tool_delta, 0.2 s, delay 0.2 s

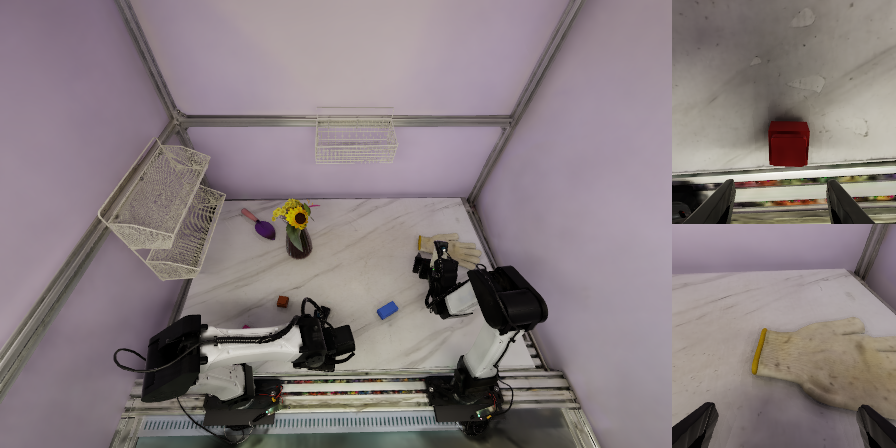R 353 830 536, 18 35 92, 98 -5 -17, 93. L -49 831 200, -2 99 13, 100 3 -9, 60. Camera 890, 1 77 64, 100 -1 0

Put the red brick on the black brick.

L504506539499500500499
